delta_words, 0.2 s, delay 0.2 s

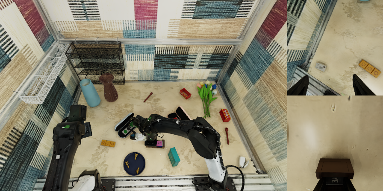R 35 852 329, 0 100 0, 6 0 100, 29. L -334 668 309, -43 84 34, 87 28 41, 71. Camera 875, -1 77 63, 100 1 0

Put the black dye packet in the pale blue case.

R left 2 up 32 away 1 tipaway 3 cw 2 tipleft 4 close 5 L tipaway 0 open 1
